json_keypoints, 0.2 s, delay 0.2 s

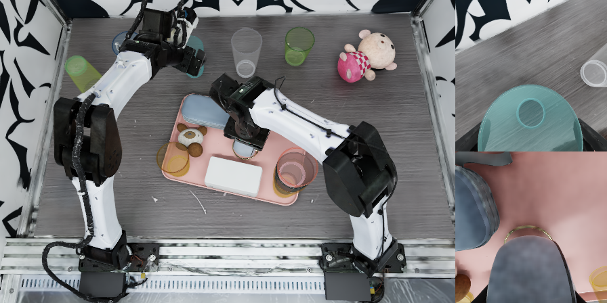R 299 -23 68, 4 0 -100, -38 -92 -1, 51. L 548 136 97, 55 -33 -77, -52 -86 0, 89. Camera 2 1 873, 31 3 -95, 0 -100 -3
{"right": {"points": [294.4, -22.3, 188.4, 312.3, 9.9, 68.8, 285.1, -55.6, 68.1]}, "left": {"points": [483.0, 175.7, 189.7, 520.1, 89.3, 97.3, 576.7, 182.9, 97.1]}}

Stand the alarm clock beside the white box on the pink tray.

{"right": {"points": [293.9, -22.8, 188.6, 310.9, 7.0, 69.1, 286.3, -52.8, 68.2]}, "left": {"points": [491.3, 169.5, 187.9, 530.0, 84.0, 95.0, 585.2, 179.2, 95.6]}}
